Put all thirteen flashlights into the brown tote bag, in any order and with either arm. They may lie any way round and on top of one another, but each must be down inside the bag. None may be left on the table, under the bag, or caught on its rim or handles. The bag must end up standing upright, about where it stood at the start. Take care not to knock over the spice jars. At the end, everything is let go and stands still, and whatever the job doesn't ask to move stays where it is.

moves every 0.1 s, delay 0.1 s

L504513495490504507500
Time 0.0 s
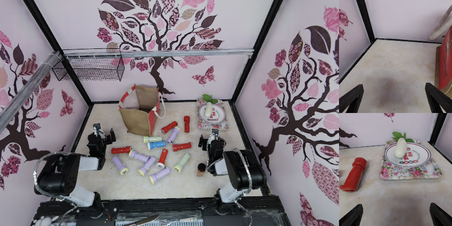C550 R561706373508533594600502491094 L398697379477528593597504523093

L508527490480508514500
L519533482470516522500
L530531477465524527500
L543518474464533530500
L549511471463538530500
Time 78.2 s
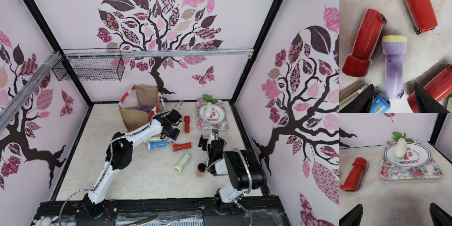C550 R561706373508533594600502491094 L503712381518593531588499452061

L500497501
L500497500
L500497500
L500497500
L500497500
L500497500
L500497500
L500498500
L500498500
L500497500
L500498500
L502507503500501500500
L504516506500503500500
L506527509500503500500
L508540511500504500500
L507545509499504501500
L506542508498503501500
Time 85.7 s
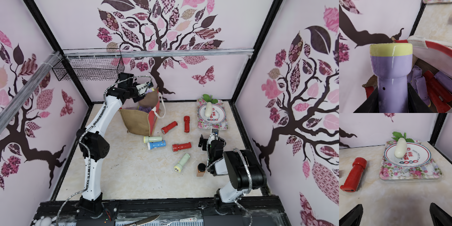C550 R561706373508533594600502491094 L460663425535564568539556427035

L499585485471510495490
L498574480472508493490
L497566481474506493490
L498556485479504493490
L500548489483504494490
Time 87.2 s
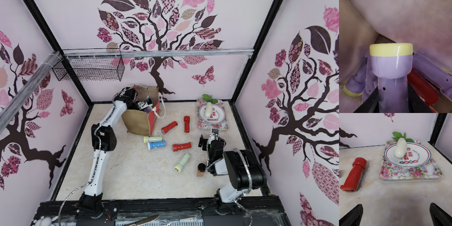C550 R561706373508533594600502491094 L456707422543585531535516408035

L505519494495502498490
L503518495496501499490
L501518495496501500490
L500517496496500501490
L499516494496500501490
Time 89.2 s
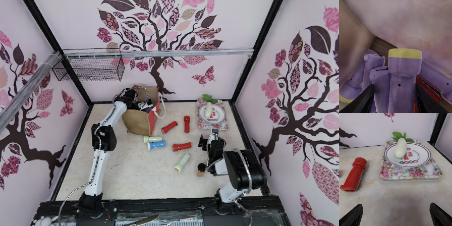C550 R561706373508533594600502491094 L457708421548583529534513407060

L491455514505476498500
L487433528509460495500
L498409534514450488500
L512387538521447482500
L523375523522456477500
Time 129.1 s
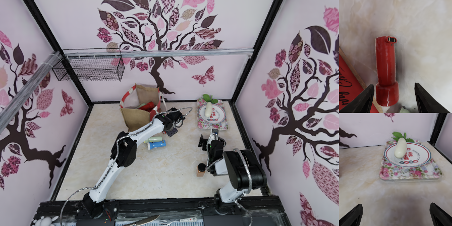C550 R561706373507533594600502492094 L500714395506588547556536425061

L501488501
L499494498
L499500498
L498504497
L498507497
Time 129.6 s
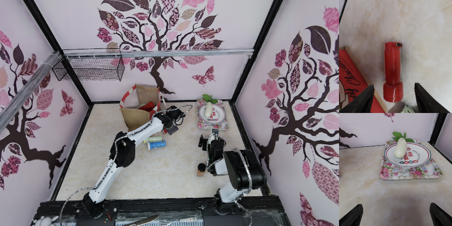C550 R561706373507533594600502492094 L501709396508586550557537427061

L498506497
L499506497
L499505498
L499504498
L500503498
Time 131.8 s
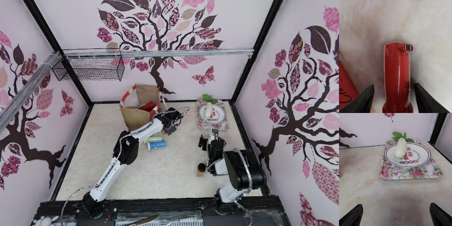C550 R561706373507533594600502492094 L498722403506587549558537427061

L501510502
L500506501
L499506499
L498506498
L498506498
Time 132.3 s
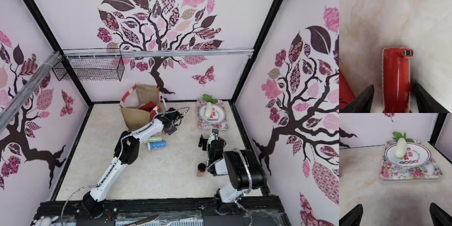C550 R561706373507533594600502492094 L499723404507586550558537427061

L498506498
L498506498
L498506498
L498505498
L498505498
L498505498
L498505498498500501460
L498505498498500501460
L498502498499500501460
L497500498499500501466
L497500498499500501466
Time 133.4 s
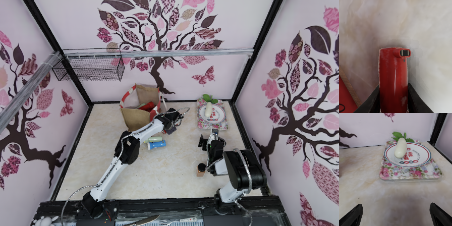C550 R561706373507533594600502492094 L499724404508587549558536427036

L498500498499500501466
L496494493498499503490
L495488488497499504490
L504468485500503504490
L513449483503507505490
L527423478508516503490
L543398475515524499490
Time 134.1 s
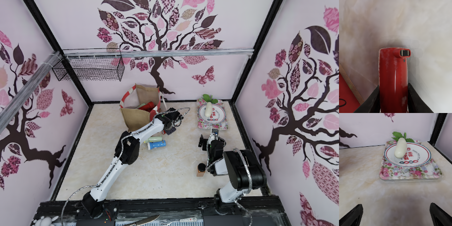C550 R561706373507533594600502492094 L499722401505589546553537423036

L543377479520529494490
L537357485523532490490
L520349501528530487490
L506351514531528487490
L492361522533525489490
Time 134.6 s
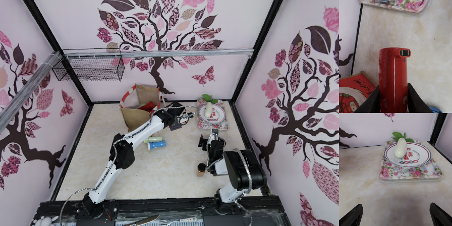C550 R561706373507533594600502492094 L511687395528578556525551417035

L483368526534523490490
L470381528531518491490
L460387528529514491490
L447403530523509489490
L439416532518505488490
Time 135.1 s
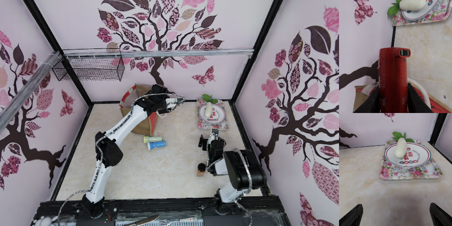C550 R561706373507533594600502492094 L498665409540564565514566426035

L434439534513501488490
L433457534509499490490
L444486526503500494490
L454514519496502498490
L470542505486505500490
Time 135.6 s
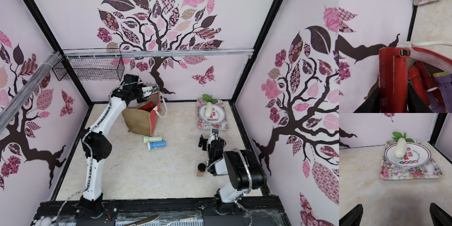C550 R561706373507533594600502492094 L466662425539561569523567429035

L479564493478506501490
L487560484476506500490
L488546482479505499490
L493524487486504498490
L497512492491503497490
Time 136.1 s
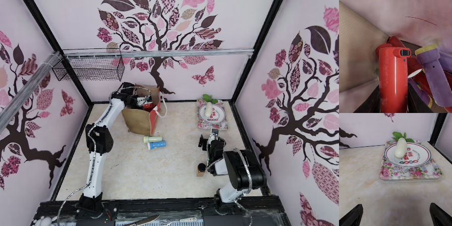C550 R561706373507533594600502492094 L454693425536581546519542411035

L504513494493503497490
L506521494493502498490
L506526493492502499490
L506529491491501500490
L504525491492501501490
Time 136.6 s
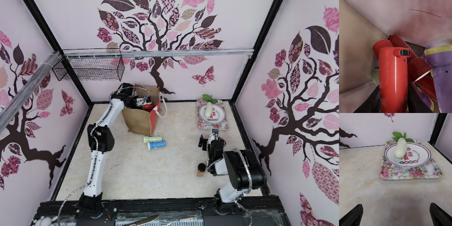C550 R561706373507533594600502492094 L454696426540581543519539410035

L503522491493500502490
L503522491493500502490
L503521491493500502490
L502521491493500502490
L502521491493500502490
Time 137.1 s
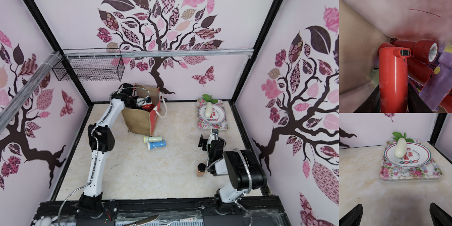C550 R561706373507533594600502492094 L454697426540581543519538410035

L502521491493500501490
L503521491493500501490
L503521491493500501490
L503521491493500502490
L503506491496500501526
L503490492499500500526
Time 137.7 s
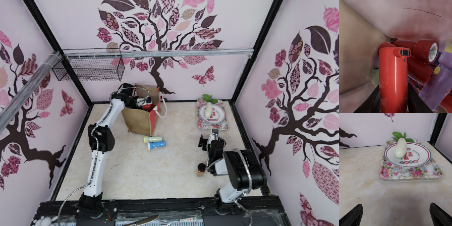C550 R561706373507533594600502492094 L454697426540581542519538409036

L503491492499500500523
L504485495
L502476497503501500500
L501468498505501500500
L498442511517498501500
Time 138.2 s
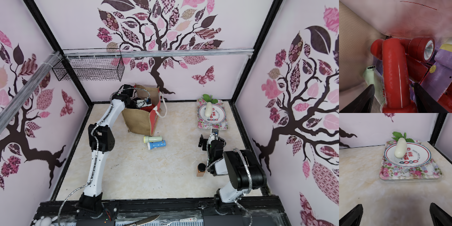C550 R561706373507533594600502492094 L453700424540583539518535408059

L495419524528496502500
L496397528536494503500
L500375528542492502500
L505375508534491500500
L508385488524491498500
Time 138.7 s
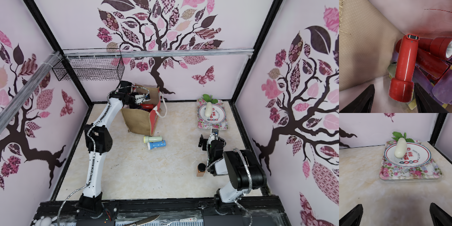C550 R561706373507533594600502492094 L450685431533574558521554419059

L513399460511490495500
L513412439502489493500
L511430420494489494500
L509443410490490495500
L509466406487492498500
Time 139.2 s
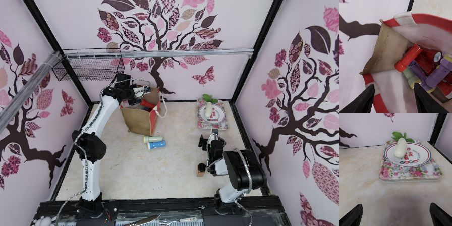C550 R561706373507533594600502492094 L455660416528570565529559424059

L509486407485493500500
L513508414484496503500
L516521421484498504500
L520532434485501504494
L523539443486502504494
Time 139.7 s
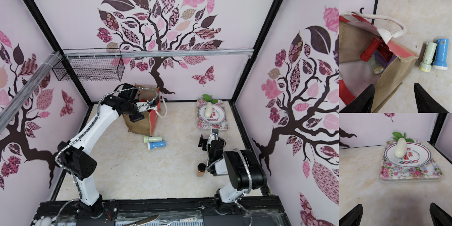C550 R561706373507533594600502492094 L462667384523586546527539412059

L526543456487502502493
L529546465489502501500
L532549478491502500500
L535558485491502501500
L531555490493502500500
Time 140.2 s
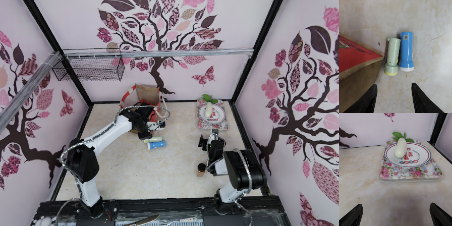C550 R561706373507533594600502492094 L471692367516596523519520404052

L526546492495502499500
L517525495498500498500
L513510497500500497500
L510498497501499496500
L509492497502500496500
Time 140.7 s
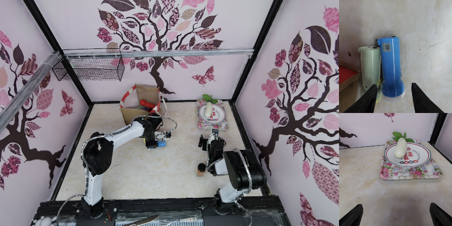C550 R561706373507533594600502492094 L476713365512598513516511402052

L509490497502500496500
L508490496502500497500
L508489496501500497500
L508489495501500497500
L507489496501500497500
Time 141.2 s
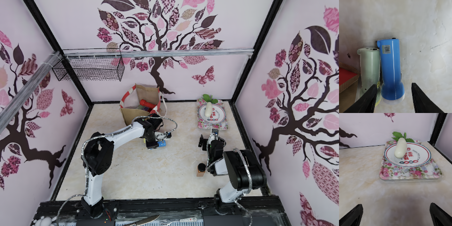C550 R561706373507533594600502492094 L477713364513598514516511402052

L504489498
L502489500
L501489501
L500491501
L500494500
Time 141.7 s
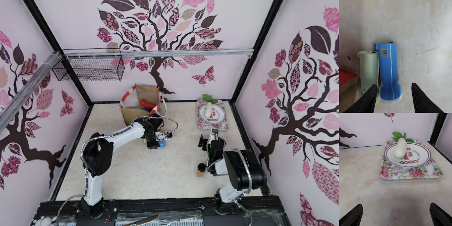C550 R561706373507533594600502492094 L478711364515598514517512402052

L499498500
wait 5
L498511502500498501500
L498521505500497501500
L498533507500496500500
L500543510500497500500
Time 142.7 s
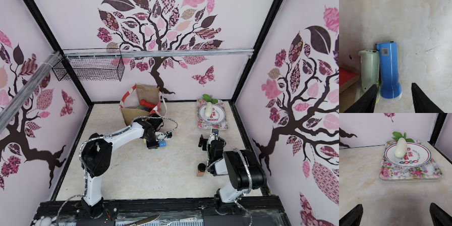C550 R561706373507533594600502492094 L478712364515598515517512402052

L502545510
L502542511
L502530509
L500523507
L499518505
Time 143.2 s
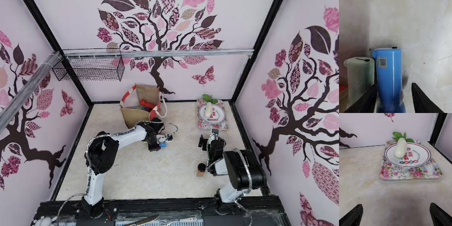C550 R561706373507533594600502492094 L479721365515598515518512403052

L498516504
L497516503
L497516502
L497514501
L497509501
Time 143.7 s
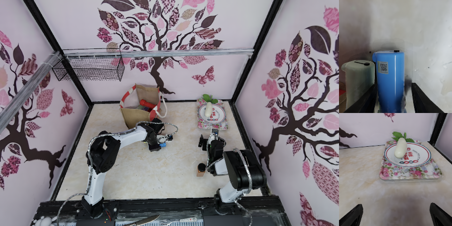C550 R561706373507533594600502492094 L479724366515598515519512403052

L499503501
hold
hold
hold
hold
L499501500500500501460
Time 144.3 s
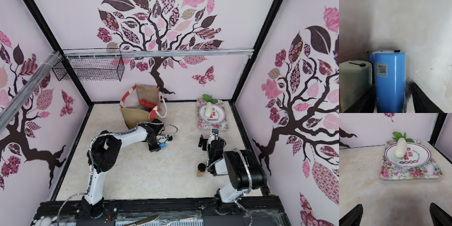C550 R561706373507533594600502492094 L479726366515598515520512403052

L499501500500500501460
L499500500500500501466
L499500500500500501466
L499500500500500501466
L496495493498500502490
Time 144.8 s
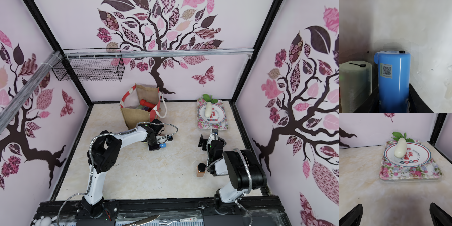C550 R561706373507533594600502492094 L479726367515598515520512403035

L493489486496500503490
L492471482497503504490
L492452478499507504490
L493425485505511502490
L498401498513514497490
L501387510520516493490
L499384513522516492490
